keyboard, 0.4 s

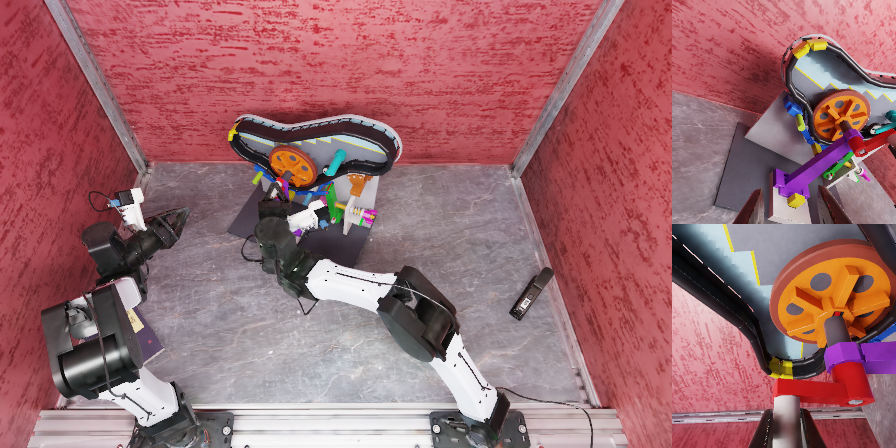R -115 713 580, -10 0 100, -3 100 0, 16. L -330 760 549, 53 9 84, 68 -65 -35, 35. Camera 962, 2 82 57, 100 -3 0

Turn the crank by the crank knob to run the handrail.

R> d13 f19 s6 k1 l1 x4 L> x1
